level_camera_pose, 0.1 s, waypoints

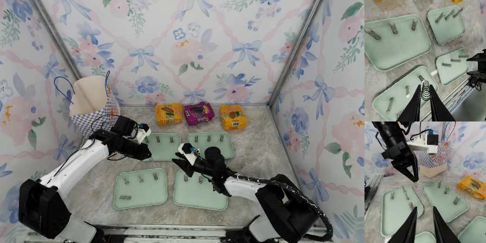R -48 707 393, -88 19 43, 44 1 90, 30. L -175 711 413, 47 86 22, 84 -35 -41, 16. Camera 878, -3 76 64, 100 3 0
R488677348412519543544501590030 L456678353547586522584465459016

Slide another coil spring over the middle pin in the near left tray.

R490682346413526541543502590031 L446680351546585525587461471000
